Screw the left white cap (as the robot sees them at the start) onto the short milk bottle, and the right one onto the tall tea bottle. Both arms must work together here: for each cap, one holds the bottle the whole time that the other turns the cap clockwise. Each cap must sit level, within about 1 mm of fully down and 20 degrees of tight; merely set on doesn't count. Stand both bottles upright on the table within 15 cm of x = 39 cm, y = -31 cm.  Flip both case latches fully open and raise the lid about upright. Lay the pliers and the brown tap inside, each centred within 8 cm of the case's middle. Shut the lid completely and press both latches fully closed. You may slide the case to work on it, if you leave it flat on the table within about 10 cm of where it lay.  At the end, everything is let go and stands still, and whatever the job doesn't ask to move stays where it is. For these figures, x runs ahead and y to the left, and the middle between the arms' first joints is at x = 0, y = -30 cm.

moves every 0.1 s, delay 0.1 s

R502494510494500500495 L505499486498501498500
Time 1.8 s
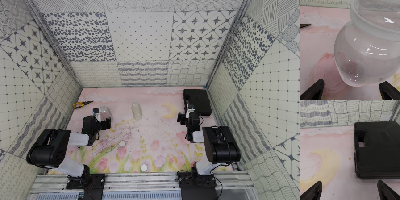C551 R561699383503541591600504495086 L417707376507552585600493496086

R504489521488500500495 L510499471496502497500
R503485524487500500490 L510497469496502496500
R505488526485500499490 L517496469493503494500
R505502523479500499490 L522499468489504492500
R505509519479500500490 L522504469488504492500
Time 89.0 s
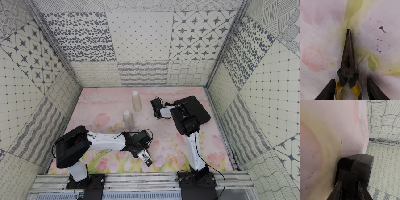C551 R543711405565543563531410530023 L486719323524596515422529445048

R504515500 L466469512500486499500
R504519499 L461472515501483498500
R504520497 L465478513501484499500
R504520496496499499500 L463482513501483499500
R504520495495498499500 L463483514501483499500
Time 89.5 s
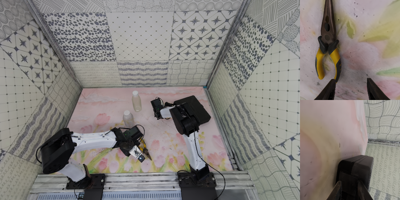C551 R543711406565541564531409526023 L471714325516598514430521432048

R503520494494498499500 L459483515502482498500
R503520494494498500500 L459483516502482498500
R503520494494498500500 L459484515502482498500
R503520494494498500500 L460485515501482499500
R503519494493498499500 L459486514501483499500
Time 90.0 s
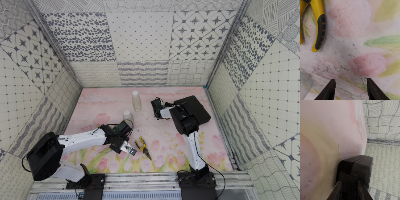C551 R543711407565540565531408525023 L454712329509599514447517417048

R503519493493498499500 L459486513501483499500
R503518493493498499500 L459487512501484499500
R503518493493498500500 L459487512501485498500
R503518493492498500500 L460487512501485498500
R503518493492498500500 L460488511501486498500
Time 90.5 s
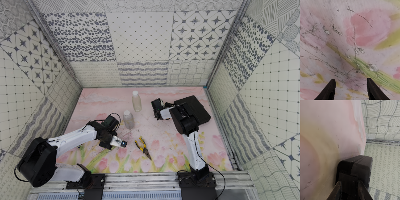C551 R543711407565538565531408523023 L435711333502599511470511405048

R503518493492498500500 L461488511501487498500
R503518493492498500500 L461487512501487498500
R503518493492498500500 L461486513501487498500
R503518493492498500500 L461485516502488498500
R503518493492498500500 L461485518502488498500
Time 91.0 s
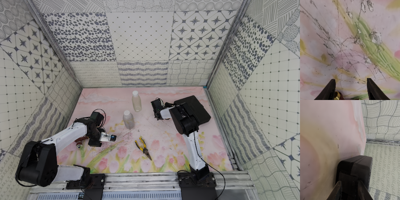C551 R543711407565538565531408523023 L417710334499600505494504400048

R503518493492498500500 L461486518502488498500
R503518493492498500500 L461486518502488498500
R503518493492498500500 L460486518502488498500
R503518493492498500500 L462486517502489498500
R503518493492498500500 L473487514503492499500
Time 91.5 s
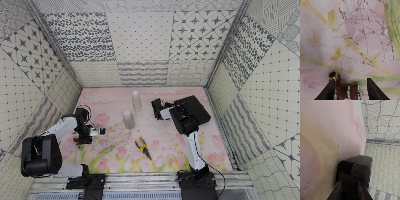C551 R543711407565538565531408523023 L400709338500600499516499401048

R503518493492498500500 L478487512503494499500
R503518493492498500500 L481488511503495499500
R503518493492498500500 L479488512503494499500
R503518493492498500500 L481488512504495500500
R503518493492498500500 L485487511504496500500
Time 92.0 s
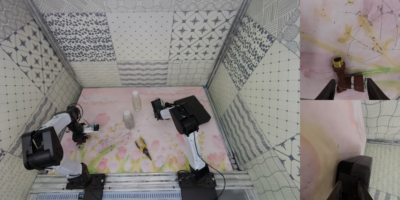C551 R543711407565538565531408523023 L391709340501600496527496404048

R503518493492498500500 L487487510505497500500
R503518493492498500500 L488488510505497500500
R503518493492498500500 L488488510504497500500
R503518493492498500500 L488488510504498500500
R503518493492498500500 L488488510505498500500
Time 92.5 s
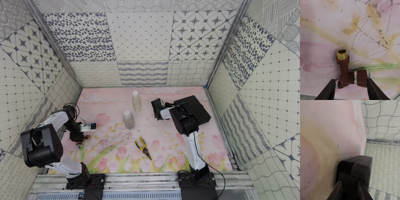C551 R543711407565538566530408523023 L387709341502600495532494405048

R503518493492498500500 L491488508505499500500
R503518493492498500500 L494488508505499500500
R503518493492498500500 L496488508505500501500
R503518493492498500500 L496489508505500501500
R503518493492498500500 L496489508505500501500
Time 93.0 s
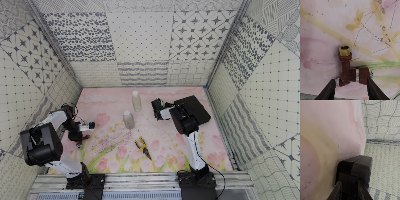C551 R543711407565538566530408523023 L385709341502600494534494406048

R503518493492498500500 L496489508505500501500
R503518493492498500500 L497490507505500501500
R503518493492498500500 L498492505504500501500
R503518493492498500500 L499493503503500501500
R503518493492498500500 L499494503
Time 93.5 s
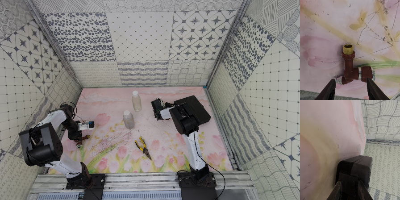C551 R543711407565538566530408523023 L385707343502600497534496406048

R503518493492498500500 L499496502
R503518493492498500500
R503518493492498500500
R503518493492498500500
R500517492492498500500 L502510501500500499495
R498516491492498500500 L503519502501499499495
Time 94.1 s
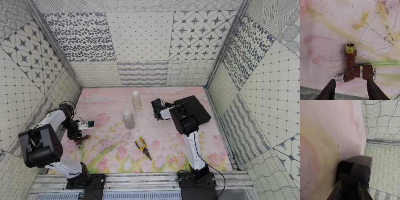C551 R543711407565538566530408523023 L384706343501600499534498406048

R495516490492499500500 L504527502501499499493
R492515490492499501500 L506533500
R490515489492499501500 L505533501
R490515488492498500500 L504532502
R488515487493498500500 L503530502
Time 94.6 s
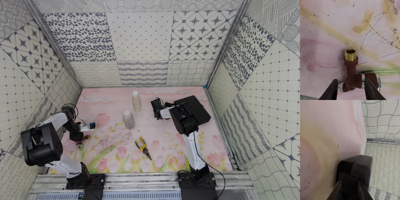C551 R543711407566539565531408523023 L385713344502600500534499406041

R485514486493498500500 L503529501
R483512485492497499500 L503523500
R482509485492497499500 L504517499
R486503487493497499500 L504513499
R491486495 L504512497
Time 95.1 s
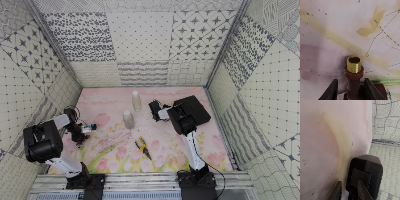C551 R540716403565543563530410531023 L384718345501600502534501406041

R494478499 L505512496497498499500
R493477500 L505512495497498499500
R494474501503500502500 L505510495497499499500
R494472502503500502500 L503506497
R495469503504500502500 L501502500
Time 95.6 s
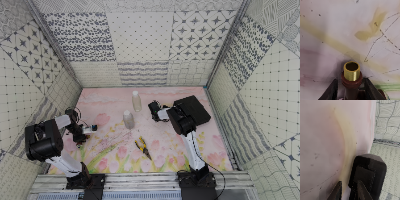C551 R539717402565544561529410533023 L386720344502600500535499406041

R494468504505500502500
R494469505505500502500
R494469506506500503500
R494469506507500503500
R493469506507500503500
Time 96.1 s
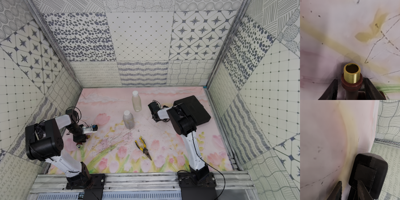C551 R540717401566546560528411537023 L386721344502600500535499406041

R493468507507500503500
R494470507507500502500
R494476507507500502500
R496487504505500501500
R498496501
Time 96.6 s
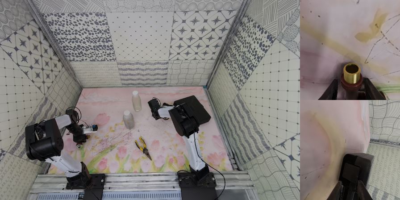C551 R539710402564545562531411533023 L386721344502600499535499406041

hold
hold
hold
hold
R501501499
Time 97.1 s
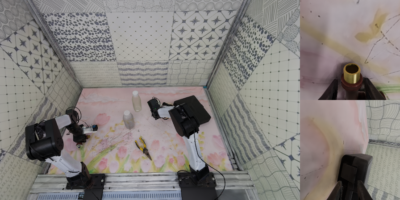C551 R538709403564544563531410531023 L386721344502600499535499406041

R501502499
R501503499
R501503499
R501503499
R506503500499501499500
R512503502500501499500
R516503504
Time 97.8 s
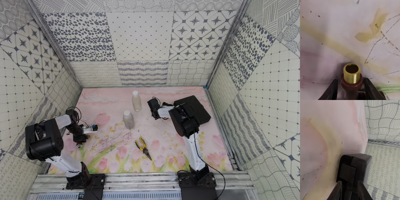C551 R538708403564543564531410530023 L386721344502600499535499406041

R518503505
R519501506
R516500506
R511501505
R507502504
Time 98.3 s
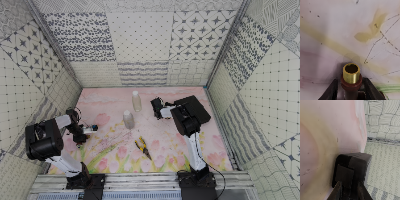C551 R543709404566541563530409529023 L386721344502600499535499406041

R505507503
R505510503
R505513502
R505515502
R505518501
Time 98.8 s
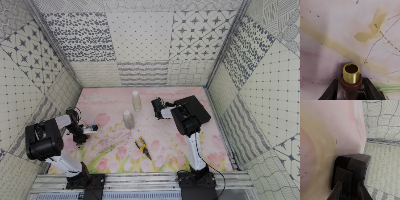C551 R544709405565540564530409527023 L386721344502600499535498406041

R504521500497500501500
R504524499496500500500
R504523498496500500500
R504519499496500501500
R504516499496499501500
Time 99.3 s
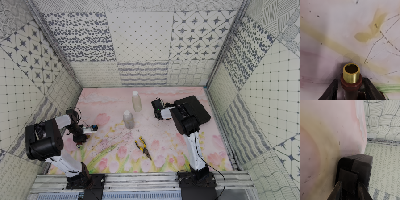C551 R543711406565540564530408527023 L386721344502600499535498406041

R504516499496499501500
R504517499496499501500
R504517499496499501500
R504516498496499501500
R504516498495499500500
R504515497495499500500
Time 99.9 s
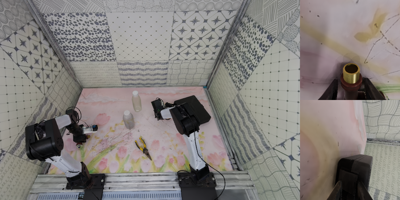C551 R544711406565539565530408525023 L386721344502600499535498406041

R504515496494499500500
R503514496494499500500
R503514495494499500500
R503514495494499500500
R503514495494499500500
R503514495494499500500
R503514495493499500500
R503514495494499500500
R503514495494499500500
R501515494494499500500
R498516493493499500500
R496515492494499500500
R493515492494499500500
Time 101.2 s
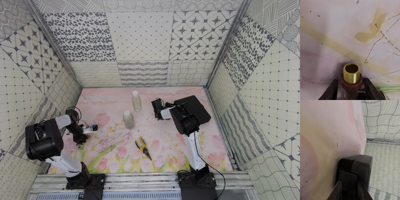C551 R544711406566538565531408523023 L386721344502600499535499406041

R490515491494499500500
R488514490493498500500
R486514489493498500500
R485514488493498500500
R483511487492497499500
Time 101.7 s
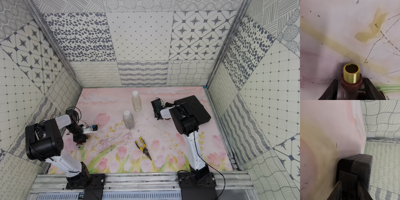C551 R544711407567538564532408521023 L386721344502600499535499406041

R481509486492497499500
R482503487492496499500
R485497488493496499500
R489489490494497500500
R492480492495498500500
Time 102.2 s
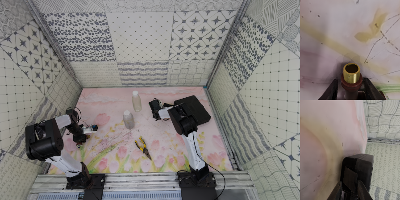C551 R540712405566539564531408525023 L386721344502600499535499406041

R494474493496499500500
R495469495
R495469497
R494470499503499501500
R493470502505500502500
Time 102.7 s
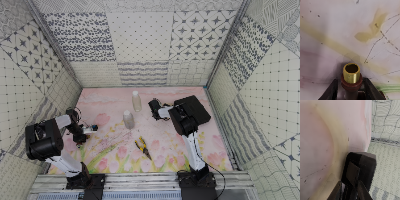C551 R540712402566545560529411534023 L386721344502600499535499406041

R493470503506500502500
R493470503507500502500
R493470503507500502500
R493471504507500502500
R493477504506500501500
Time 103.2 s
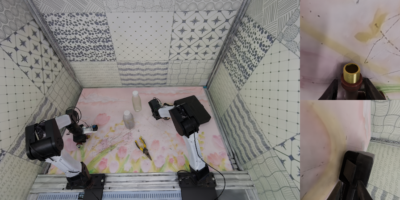C551 R540710402566545561530411534023 L386721344502600499535499406041

R495487503504500500500
R499495502
R502499500
R503499500
R502500500
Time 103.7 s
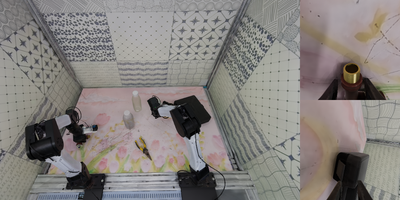C551 R538705403564544563531410531023 L386721344502600499535499406041

hold
hold
hold
hold
R506502503
R512502505
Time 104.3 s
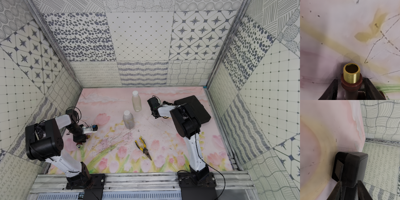C551 R539705403565542563530409530023 L386721344502600499535499406041

R514504505
R516508504
R510513502
R504517502
R499522500498498502500
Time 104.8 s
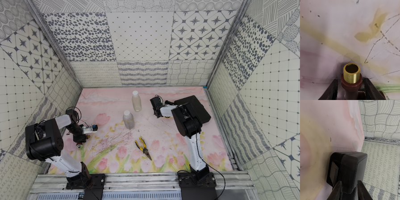C551 R543705405566541563530409528023 L386721344502600499535499406041

R498526499497498501500
R498527497496498501500
R497530496495498500500
R497529495495498500500
R496529495495498500500
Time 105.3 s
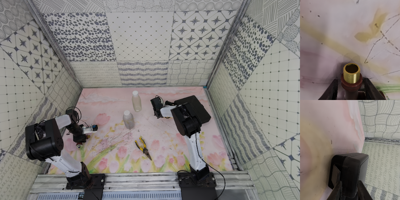C551 R543707406566540563531408525023 L386721344502600499535499406041

R496528495495498500500
R496531494494498500500
R497534494493497501500
R498534493493497501500
R498532493492497501500
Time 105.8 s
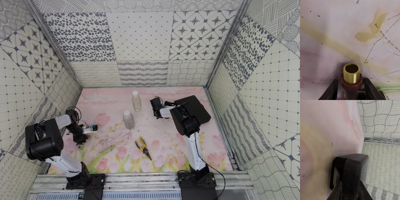C551 R542708406566538564531408523023 L386721344502600499535499406041

R498530493492497500500
R498528493492498500500
R498528493492498500500
R498527493493498501500
R498523494493498501500
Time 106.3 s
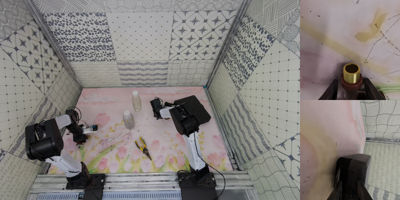C551 R542711406566539564531408524023 L386721344502600499535499406041

R499515495495498501500
R499511496496498501500
R500510496496498500500
R500510496496499500500
R499509496496498500500
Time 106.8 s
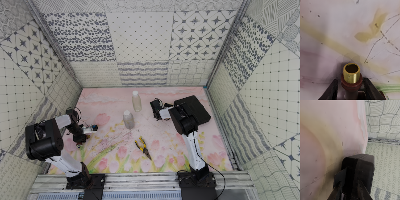C551 R542713405566540564531408525022 L386721344502600499535499406041

R499509497496498501500
R499509497496498500500
R499508497496499500500
R499508497496499500500
R499508497496499500500
R499508497496498500500
R499508497496499500500
R499508497496499500500
R499508497496499500500
R499508497496499500500
R497498493496499500500
R495488489496499500500
R497483475496499500500
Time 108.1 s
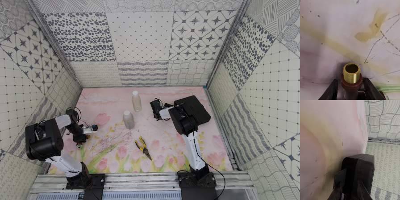C551 R542713405566540564531408525022 L386721344502600499535499406040

R499479464496499500500
R505476457
R509472459503503500500
R508462475510504501500
R508457480514505502500
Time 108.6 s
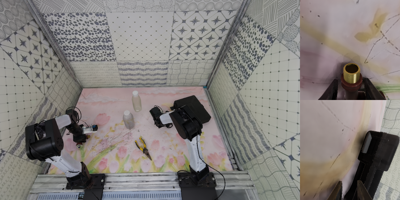C551 R543717386565550558528414543022 L386721344502600499535499406040

R510458479515505502500
R512462476515505501500
R513465478515505501500
R512467483516504501500
R511467489516504500500
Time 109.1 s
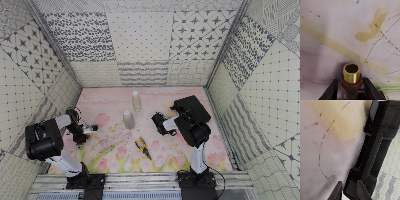C551 R548715371565551557530415543022 L386721344502600499535499406040

R510468495516504500500
R508469501517504501500
R507470504517504500500
R505470507517503500500
R502469511517503500500
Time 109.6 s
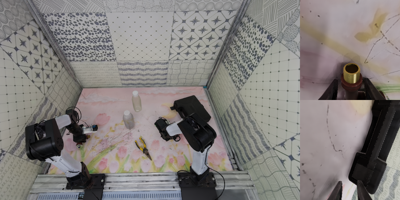C551 R553716363565551555531415543022 L386721344502600499535499406040

R502470514517503500500
R502471517517503500500
R503474518517503500500
R504475518516503499500
R503475518515502499500
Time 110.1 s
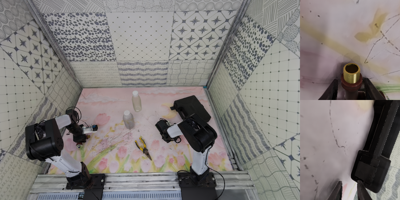C551 R554717362565551557532414541022 L386721344502600499535499406040

R502474518514502498500
R502473517514503498500
R501472517514503498500
R502473516513503498500
R502473516513503498500
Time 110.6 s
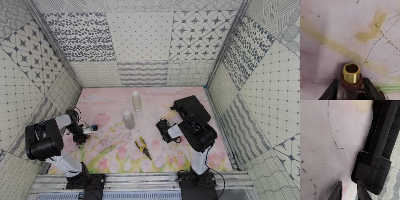C551 R554717363564551558532414539022 L386721344502600499535499406040

R502474514512503497500
R501476512511502498500
R501481509508502498500
R501488505505501498500
R501495502
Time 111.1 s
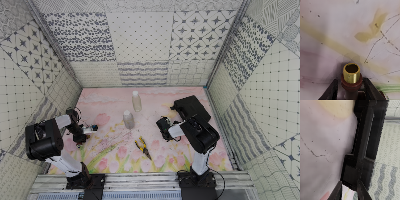C551 R554711366565544562532410530022 L386721344502600499535499406040

hold
hold
hold
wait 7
R505502501
R509502503499501501500
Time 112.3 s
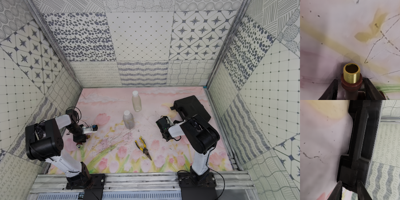C551 R554710367566542562531409528022 L386721344502600499535499406040

R513502504
R513502504
R509503503
R506503503500498502500
R505507502
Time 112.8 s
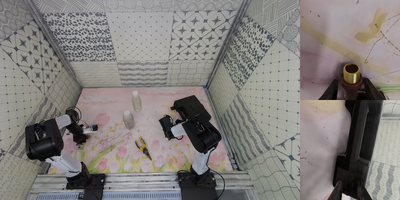C551 R558710368567542561531409529022 L386721344502600499535499406040

R504509502
R502509501
R502512500
R501515499
R501518498
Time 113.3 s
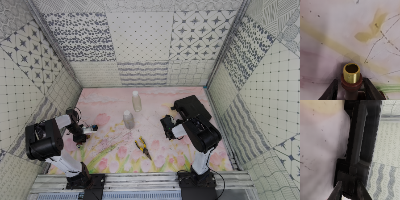C551 R559711369566542562532409527022 L386721344502600499535499406040

R501517497
R501516496497499501500
R501516496496499501500
R500516495495498502500
R500516495495498502500
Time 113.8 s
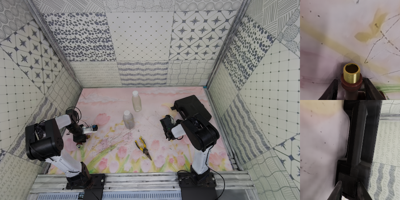C551 R559711370568539562531408524022 L386721344502600499535499406040

R500516495495498502500
R500516495495498502500
R500516495494499501500
R501515495494499501500
R500515495493498501500
